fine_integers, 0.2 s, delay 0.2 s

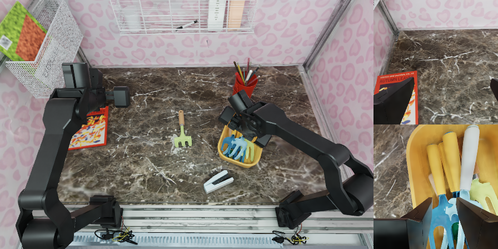R 296 -161 109, 41 1 -91, -51 -83 -24, 27. L 347 300 273, 76 0 -65, -1 -100 -2, 85. Camera -105 23 813, 52 2 -86, 0 -100 -2
29636,-16149,10868,-28205,8650,-5929,2708,34660,29982,27251,-28484,285,-13036,8543

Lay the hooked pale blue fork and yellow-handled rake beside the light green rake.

28429,-20065,10770,-27614,10472,-6081,2817,34649,29975,27231,-28488,292,-13033,8543
